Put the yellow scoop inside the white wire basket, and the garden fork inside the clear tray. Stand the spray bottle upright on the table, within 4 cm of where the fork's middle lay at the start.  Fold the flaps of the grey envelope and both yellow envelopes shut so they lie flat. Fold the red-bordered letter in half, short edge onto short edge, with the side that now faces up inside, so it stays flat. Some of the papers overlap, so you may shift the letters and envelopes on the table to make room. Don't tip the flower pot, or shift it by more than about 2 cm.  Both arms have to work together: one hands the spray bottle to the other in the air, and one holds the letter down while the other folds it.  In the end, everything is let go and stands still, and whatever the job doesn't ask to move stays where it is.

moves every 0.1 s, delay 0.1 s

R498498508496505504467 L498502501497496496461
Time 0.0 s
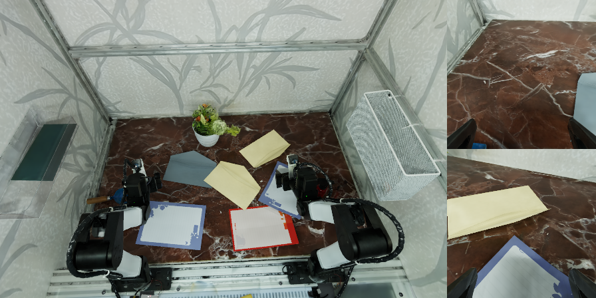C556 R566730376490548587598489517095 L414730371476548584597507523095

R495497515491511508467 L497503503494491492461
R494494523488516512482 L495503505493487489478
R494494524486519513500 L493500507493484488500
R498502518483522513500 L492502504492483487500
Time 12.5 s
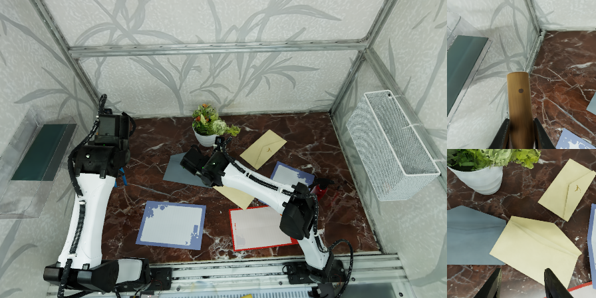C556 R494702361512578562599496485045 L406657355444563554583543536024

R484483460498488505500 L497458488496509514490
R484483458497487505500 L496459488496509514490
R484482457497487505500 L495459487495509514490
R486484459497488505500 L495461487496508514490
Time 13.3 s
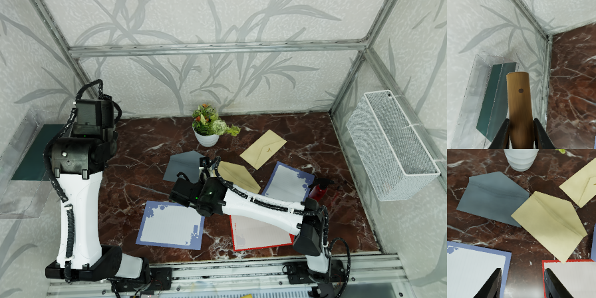C556 R486696336496578562599496511045 L402636352441555558575564515024

R493486455497486505500 L476477491498509507490
R495488456496486504500 L476482494499508505490
R496488455496486504500 L476484497501508503490
R498489454496485504500 L477485501503509502490
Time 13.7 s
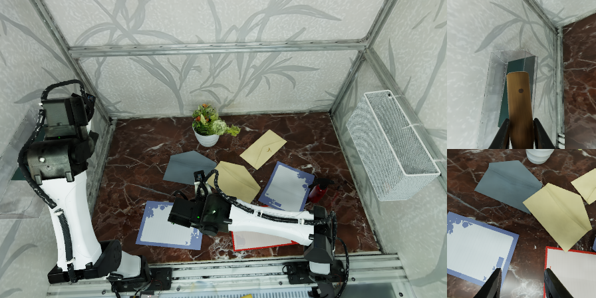C556 R484693324489579561597496523045 L393633348440557557572569508024

R500491456496486503500 L477485503505508501490
R502491454496485504500 L477484505507508501490
R503492454496485504500 L477485507508508501490
R504493456496486503500 L478484508508508501490
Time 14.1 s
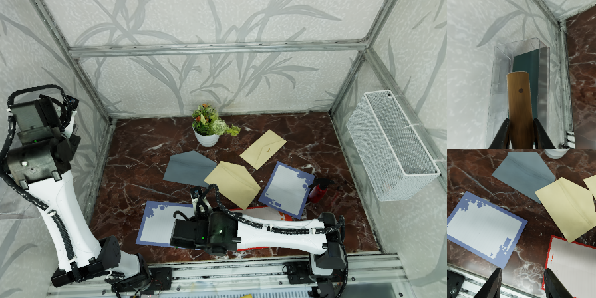C556 R485692309480579558592495539045 L381634346442559556573568504024

R504493455495485504500 L477485508508508501490
R507494454495485504500 L476485509508508502490
R509496456495485503500 L478482508508508502490
R510495455495484504500 L473479507508507505490
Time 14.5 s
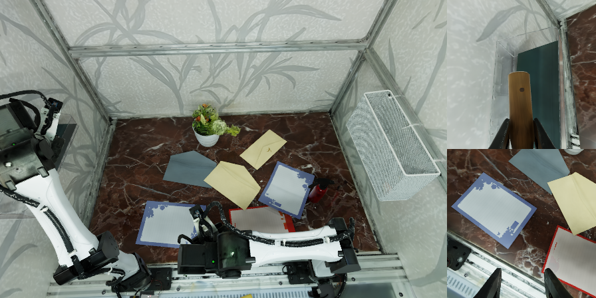C556 R487691296471580553585495553045 L372636346445561557576565503024

R511497455495484503500 L473480508508507504490
R512499458495484503500 L478481507508507504490
R512499458495484504500 L482479506509507504490
R514500460495484503500 L485478505509507504490
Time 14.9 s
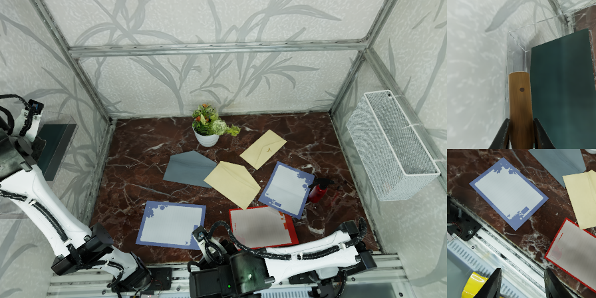C556 R492691284464580548575494566045 L361637346447562558577564501024

R516501458494483504500 L492477505509506504490
R518502456494482504500 L499477505508505505490
R518503460494483503500 L506479505507505504490
R520504460493483503500 L507479503507504504490
